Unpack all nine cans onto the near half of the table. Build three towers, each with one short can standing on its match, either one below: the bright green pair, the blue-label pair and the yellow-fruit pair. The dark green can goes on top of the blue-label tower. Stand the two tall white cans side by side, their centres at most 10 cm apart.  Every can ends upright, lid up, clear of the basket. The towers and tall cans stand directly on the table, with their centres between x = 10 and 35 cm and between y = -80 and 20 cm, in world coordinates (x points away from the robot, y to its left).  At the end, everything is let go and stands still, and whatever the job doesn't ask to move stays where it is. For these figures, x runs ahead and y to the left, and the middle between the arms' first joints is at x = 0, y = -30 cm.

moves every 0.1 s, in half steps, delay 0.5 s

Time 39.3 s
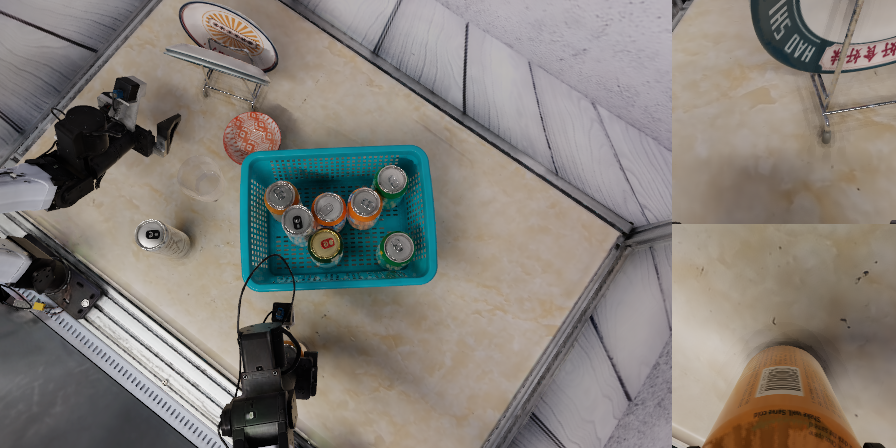C579 R476723228501598521600500494066 L412725350542548577586507449088

R499490504
R501490502
R503492503
R503492501
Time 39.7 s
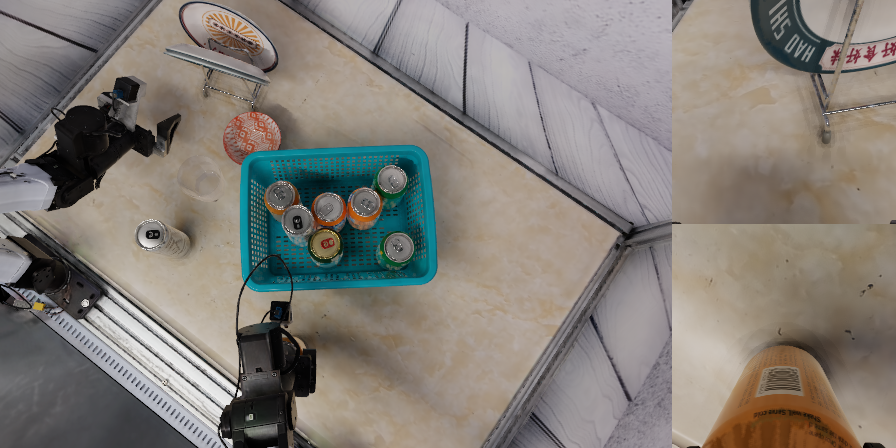C579 R475723230500597524600501496066 L412725350542548577586507449088

R503494501
R503494501
R503494501
R501494502
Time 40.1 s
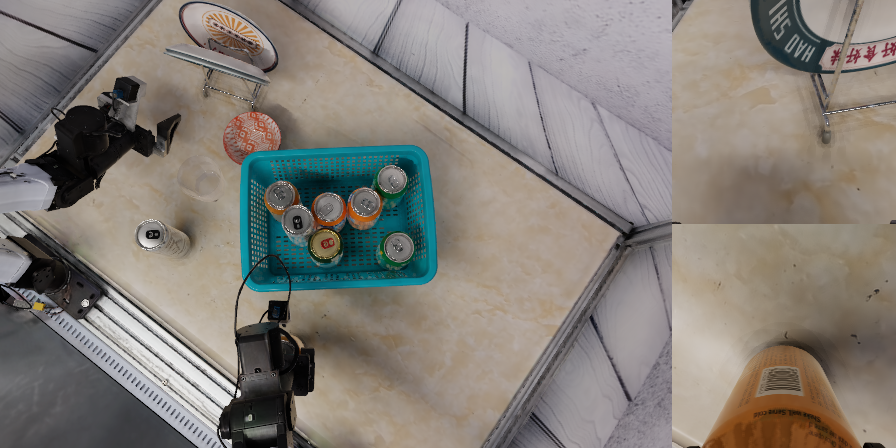C579 R474722230499597525600502497066 L412725350542548577586507449088

R501496502
hold
hold
hold
R503504501
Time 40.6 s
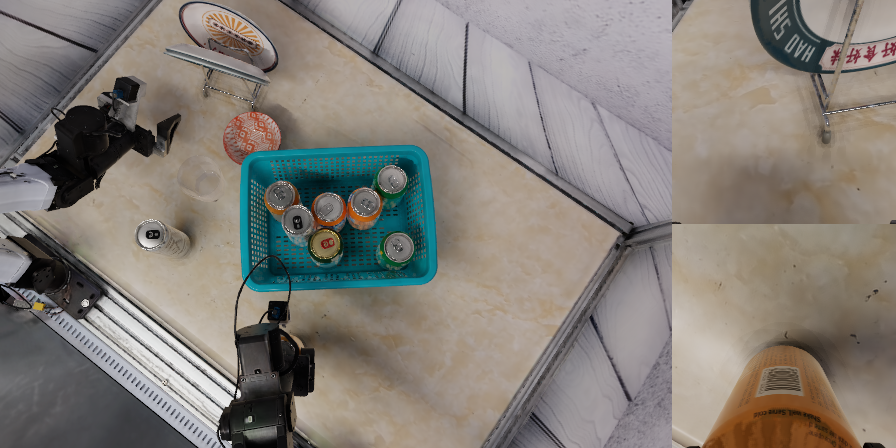C579 R474722230499597525600502497066 L412725350542548577586507449088

R503510501
R503510501500500500520
R503510501500500500520
R500510500500500500515
R501512496
R501514491
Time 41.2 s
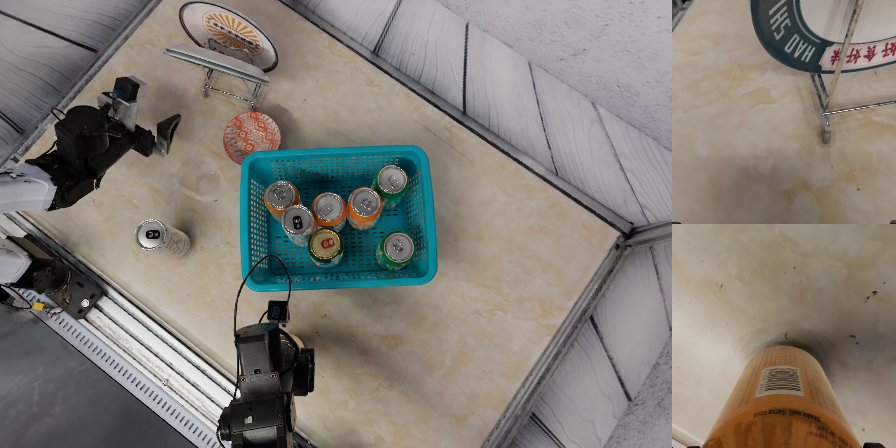C579 R474722230499597525600502497066 L412725350542548577586507449088

R501514491
R503478497496502499500
R504442505497504499500
R516414524502506499500
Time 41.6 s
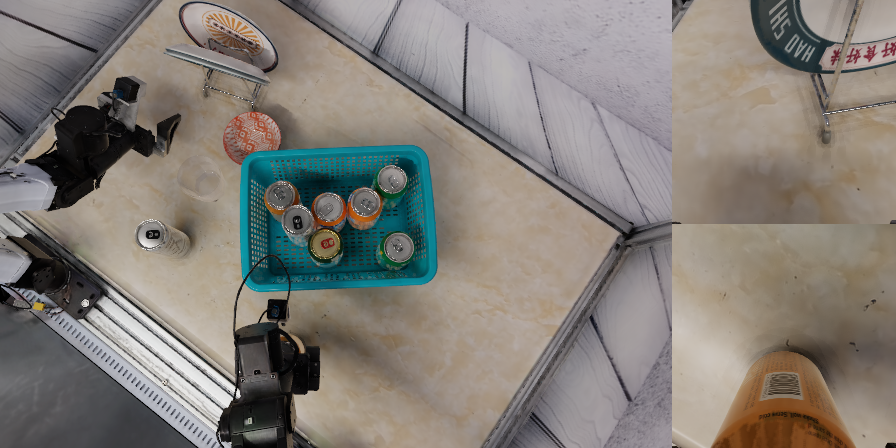C579 R474721231498596528600502497084 L412725350542548577586507449088

R532406538504508499500
R552438535499508498500
R561466530495502497500
R558484527493498498500
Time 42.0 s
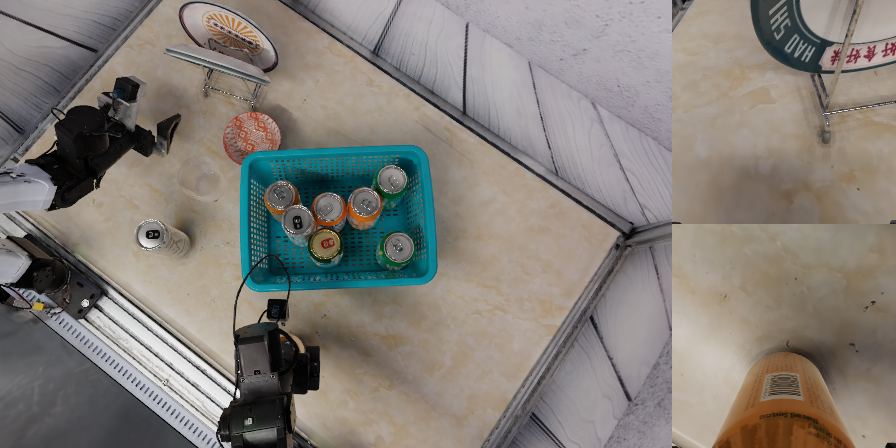C579 R474718232498596528600503497084 L412725350542548577586507449088

R557490532496492499500
R557490538498490501500
R558492540501490502500
R560494547503488503495
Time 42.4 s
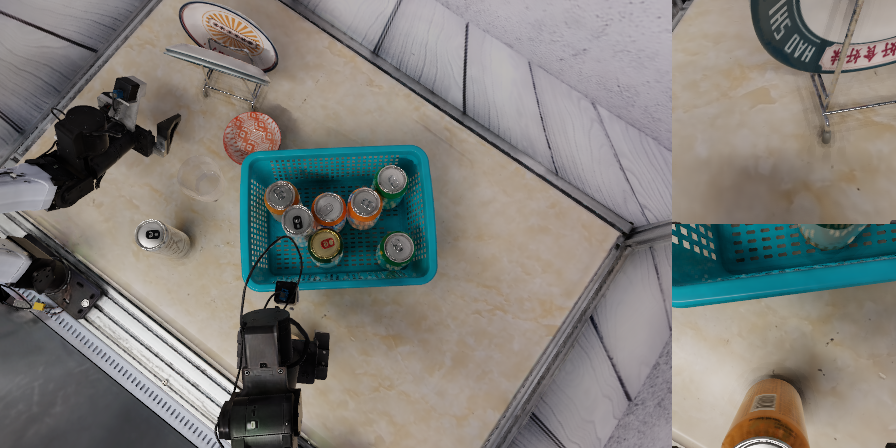C579 R482704241502594535599502489084 L412725350542548577586507449088

R561494551507488502495
R560496552507488502500
R560496554509488501500
R563496557509488503500
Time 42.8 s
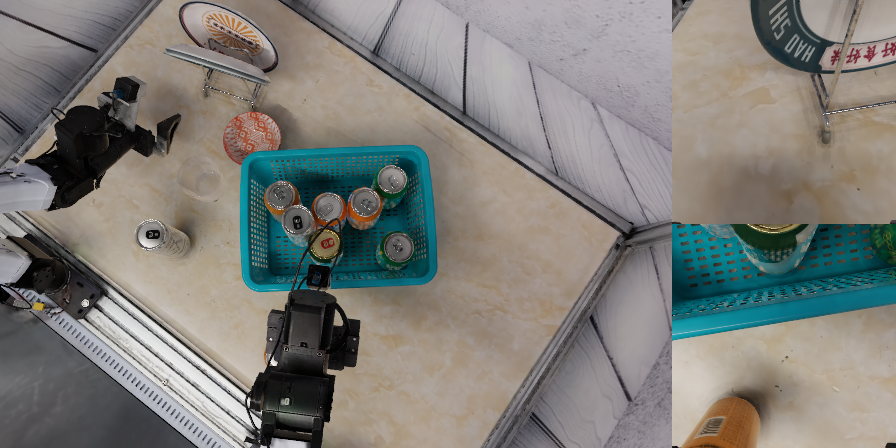C579 R493702246504594533599500488084 L412725350542548577586507449088

R563496555509488503500
R558496554509490503500
R550498549508490504500
R542498543508490504500
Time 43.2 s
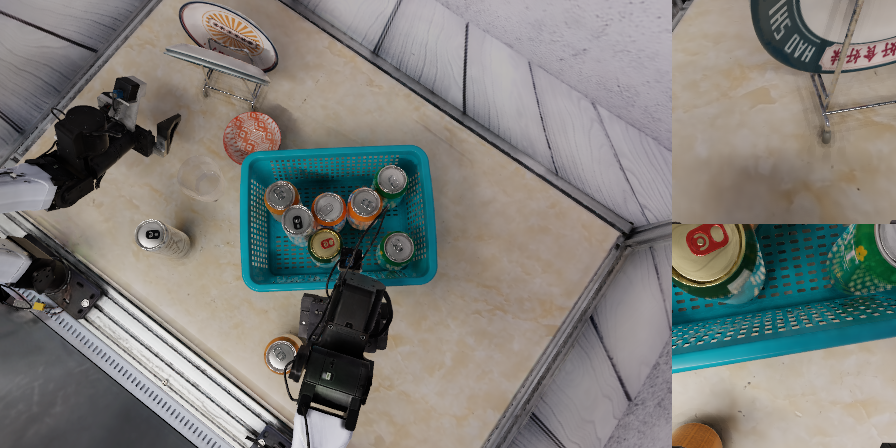C579 R505702253504594535599500489080 L412725350542548577586507449088

R535500535508490504500
R524502528506492504500
R517502526504492505500
R515502525504494505500
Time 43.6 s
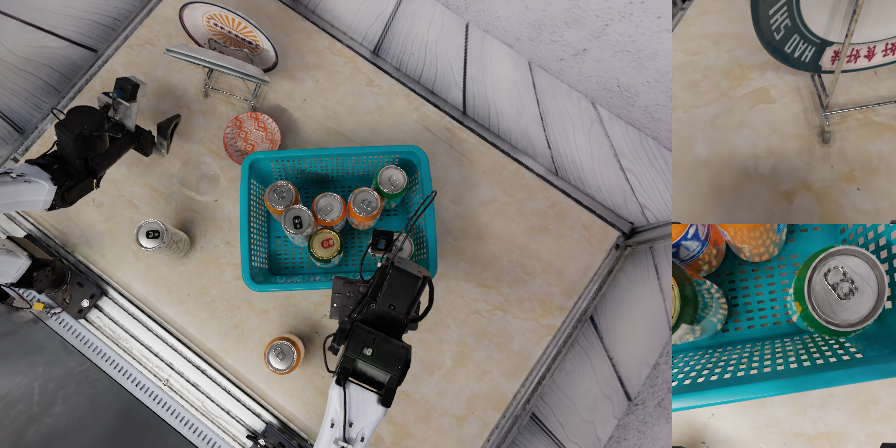C579 R516701260504592538599499490080 L412725350542548577586507449088

R513502521504494505500
R512504517504496505500
R512504517504496505500
R513504519504496505500
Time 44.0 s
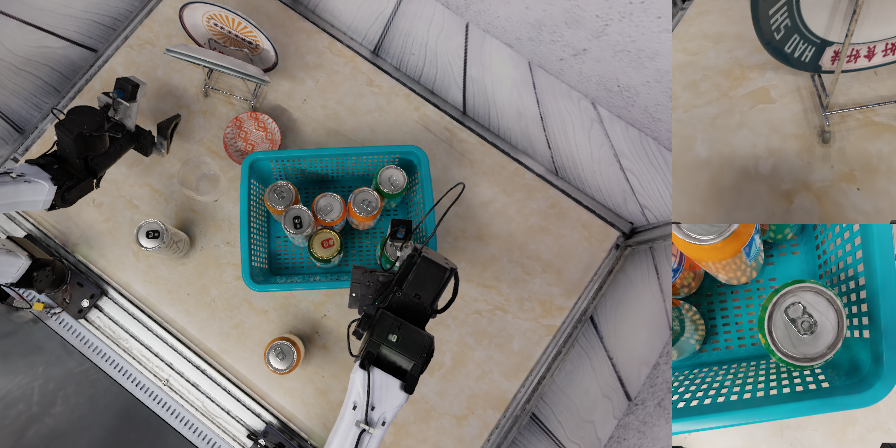C579 R522701264504592540600499492080 L412725350542548577586507449088

R513504519504496505500
R508504516502496506500
R502504512502496506500
R499504509502496506500
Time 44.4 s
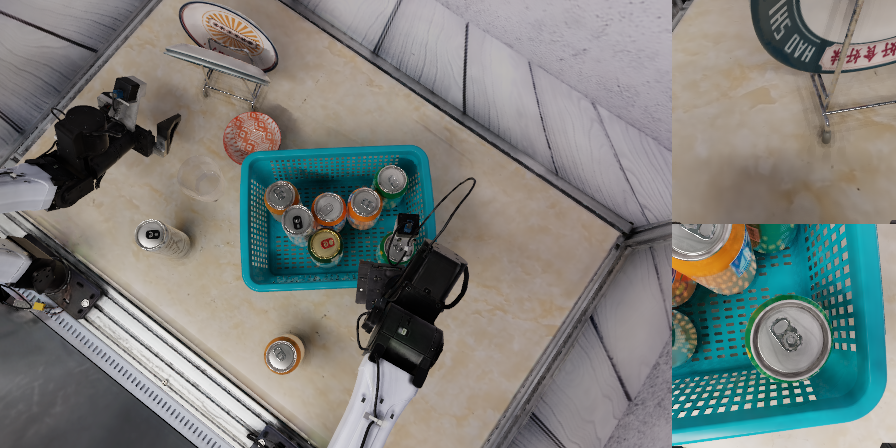C579 R524701265504591541600499492080 L412725350542548577586507449088

R496506508502496506500
R496506508502496506500
R496506508502496506500
R498506507
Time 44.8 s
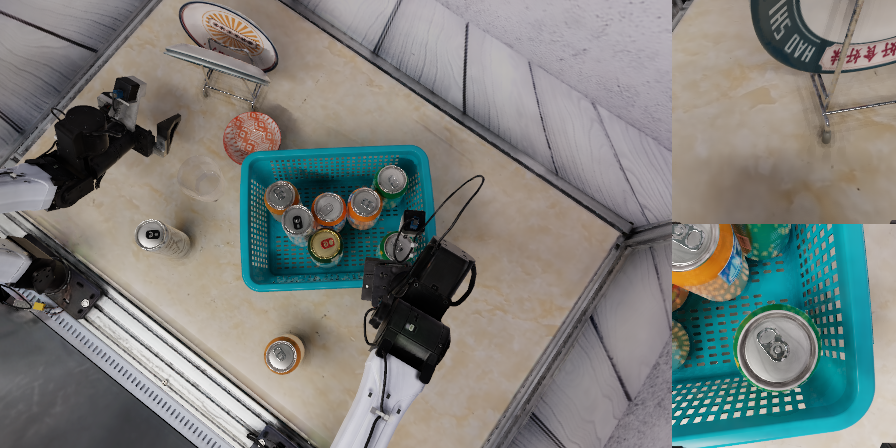C579 R526701267504591541600499493080 L412725350542548577586507449088

R499504504
R499500504
R501498502
hold
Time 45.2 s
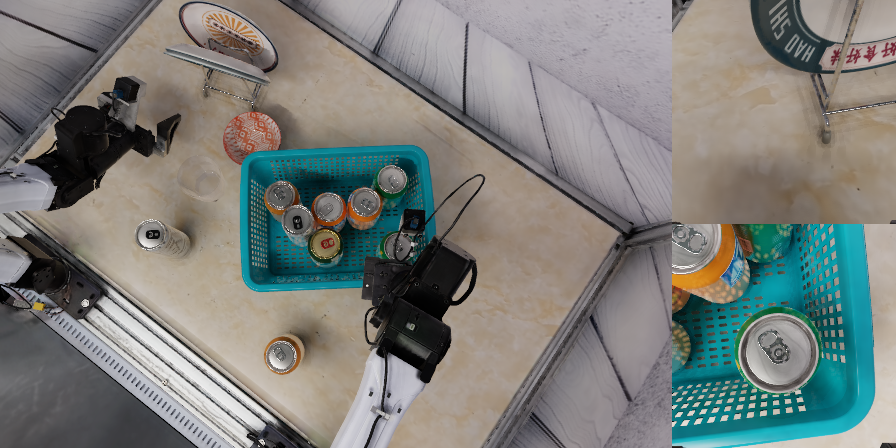C579 R526701267503591542600500494080 L412725350542548577586507449088

hold
hold
hold
R502526512
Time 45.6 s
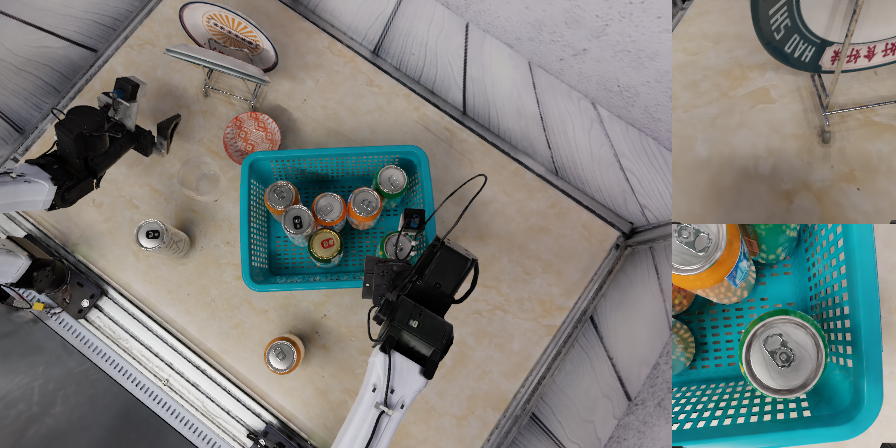C579 R525702268501591542600502495080 L412725350542548577586507449088

R504554524
R502562525
R498574524
R497566522
R496558525
R492552522
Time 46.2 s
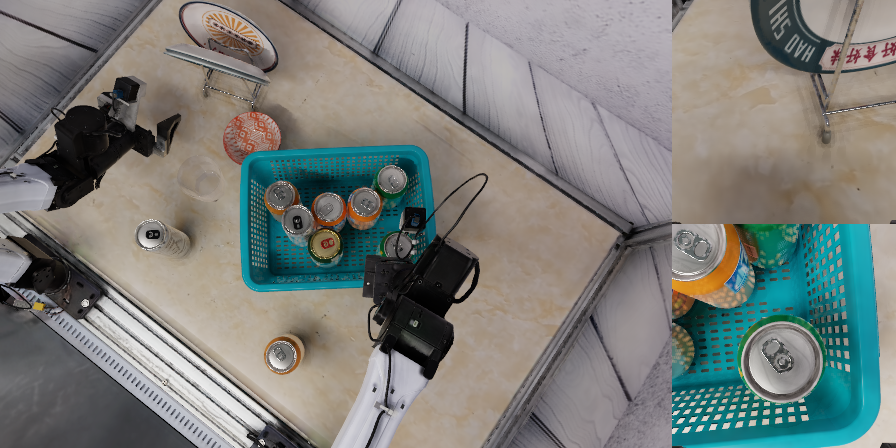C579 R527702270502590544600501495080 L412725350542548577586507449088

R492540513
R492534509
R492532507
R491536505494504502500
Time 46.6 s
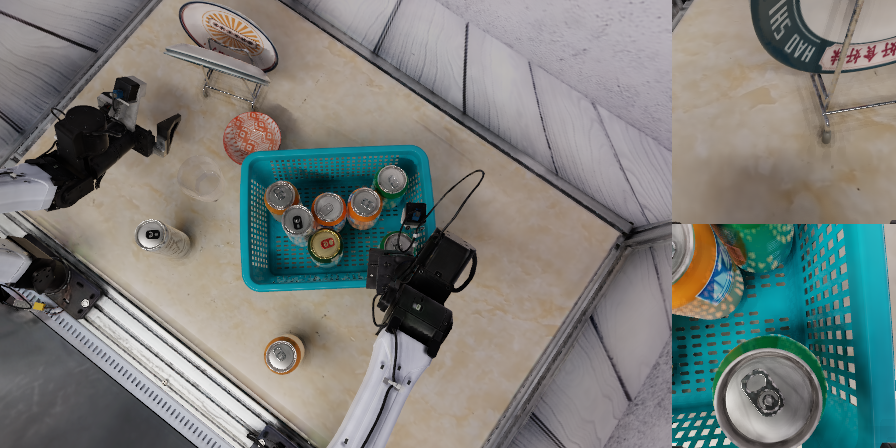C579 R528712273501590543600501495080 L412725350542548577586507449088

R489540504494504502500
R488540502492504503500
R489538499494504500500
R492534501494504500500
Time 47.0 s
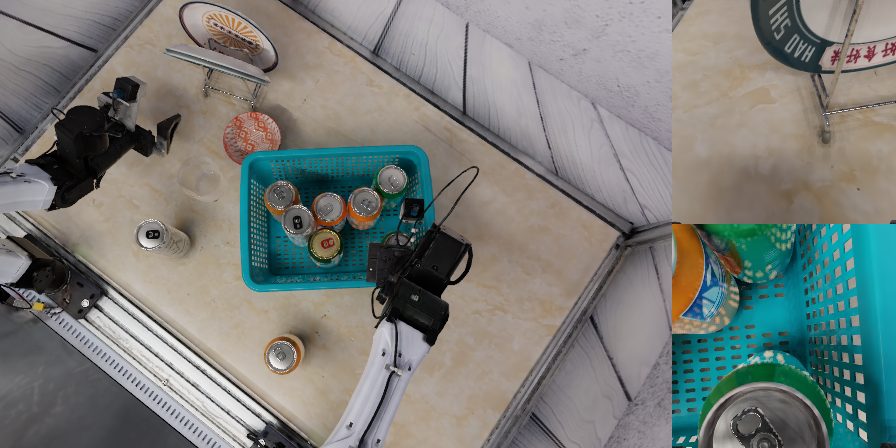C579 R528715276502590544600500495080 L412725350542548577586507449088

R492528496494502500500
R492524494494502500500
R491522492494502500500
R491520492494502500500
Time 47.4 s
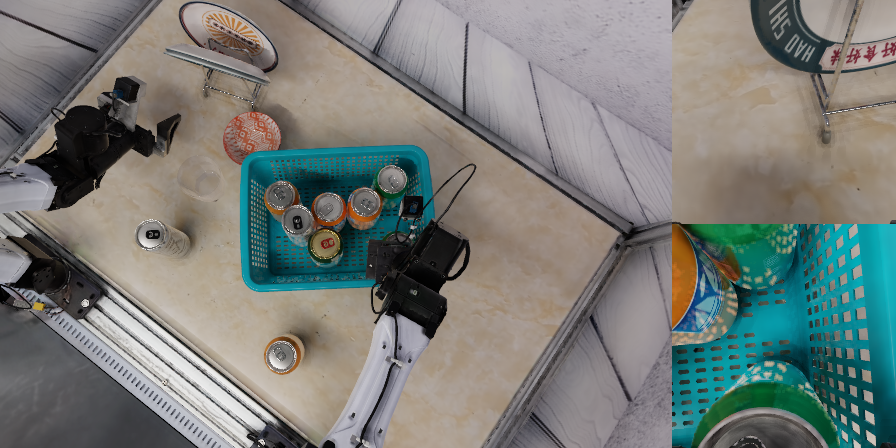C579 R528718277501590544600501495080 L412725350542548577586507449088

R491520492494502500500
R491520492494502500500
R491518492494502500500
R494512494
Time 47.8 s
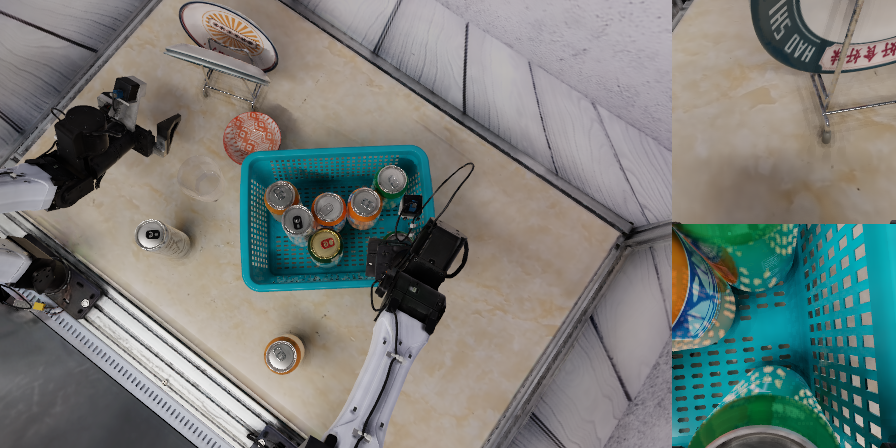C579 R528720278501590544600501495080 L412725350542548577586507449088

R499506496
hold
hold
hold
hold
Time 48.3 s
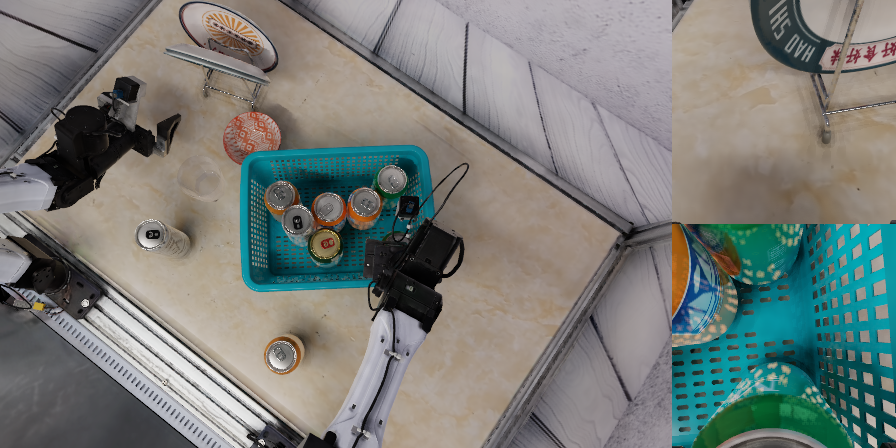C579 R527722277502591542600501495080 L412725350542548577586507449088

R500500500501500502470
R500500500501500502470
R502500499500500500485
R502500499500502500485
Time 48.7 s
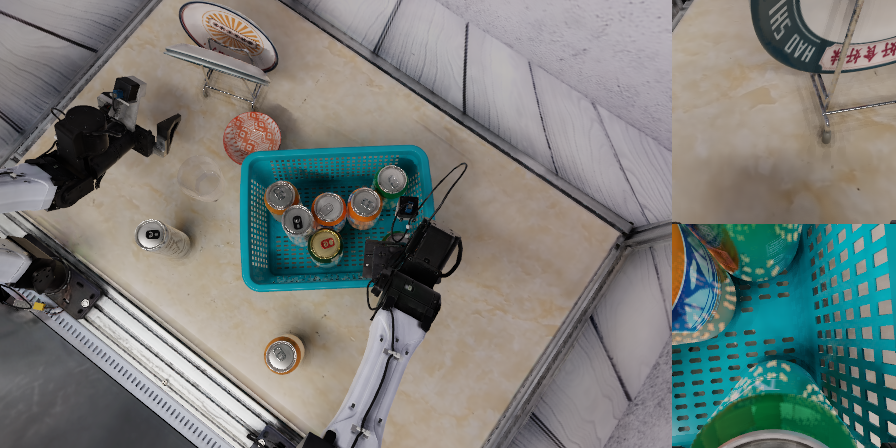C579 R527722277502591542600500494080 L412725350542548577586507449088

R502500499500502500485
R501466504504504499490
R503430509508506497490
R497384511509510497490
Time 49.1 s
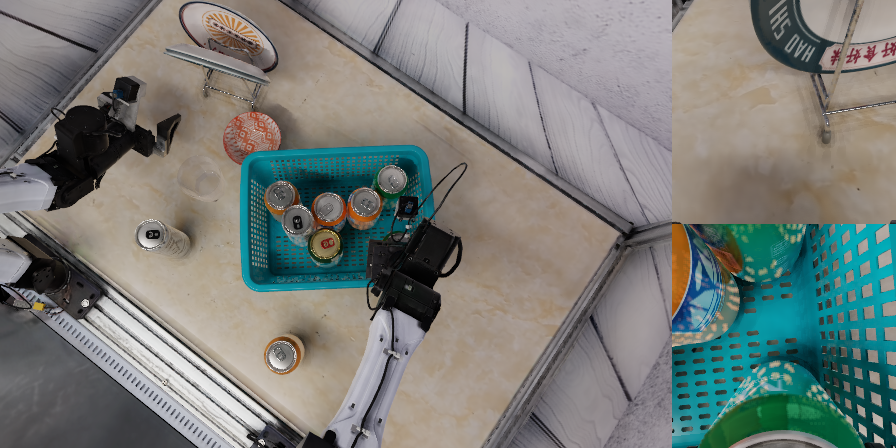C579 R527722277501591542600501494066 L412725350542548577586507449088

R492342515511514496490
R492358515513510496490
R485348507517510494490
R480344492517514494490
R477344461515516495490
R482360470519512494490
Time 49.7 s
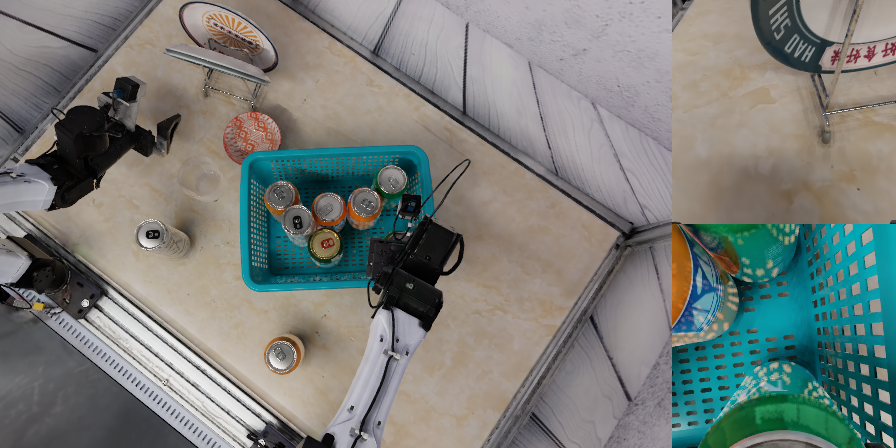C579 R527716277502592540599502490066 L412725350542548577586507449088

R483374449519514494490
R485402436515514495490
R486420420513516496490
R484436408511516496490
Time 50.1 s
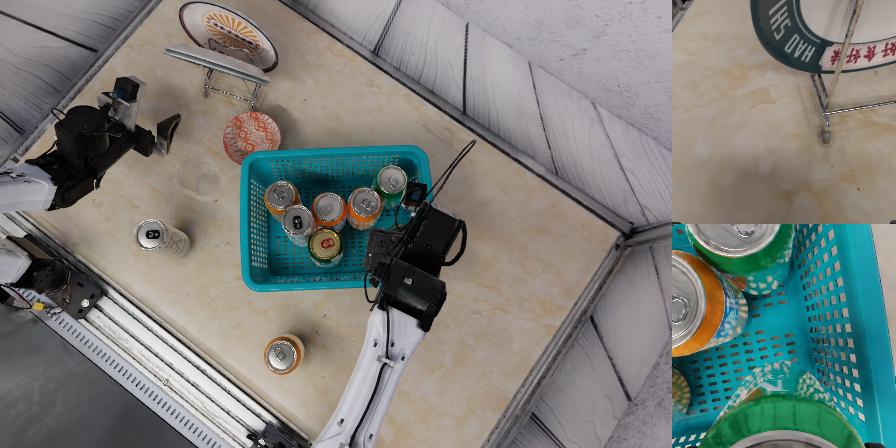C579 R525703277505592539599502483066 L412725350542548577586507449088

R491444429511512494490
R495458434513514494490
R495472436513514494490
R495482428513516494490
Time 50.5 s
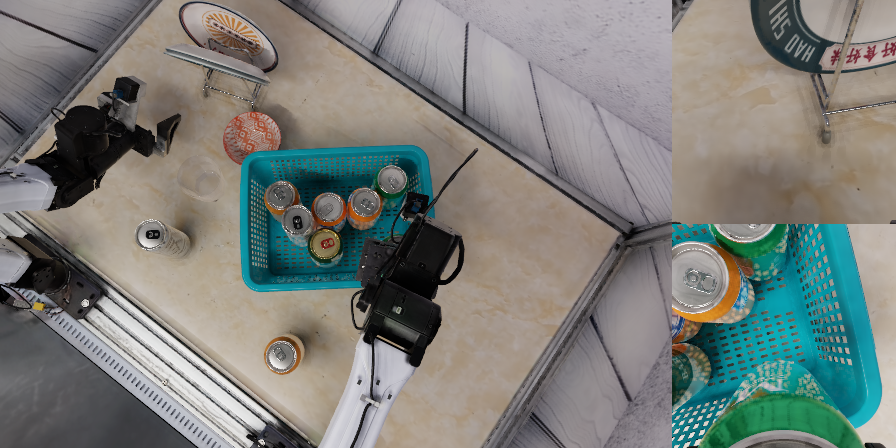C579 R522694268507592539597502477066 L412725350542548577586507449088

R498492437518516490490
R500504449521516489490
R502510463523516488490
R508518478523516488490
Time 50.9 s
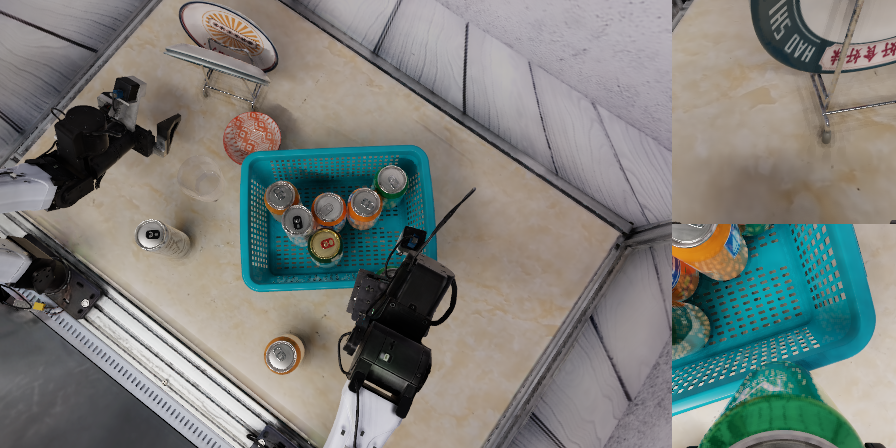C579 R519694255508593535596502471066 L412725350542548577586507449088

R511522490525516485490
R513524494525516485490
R516504503525512485490
R520496515525512485490
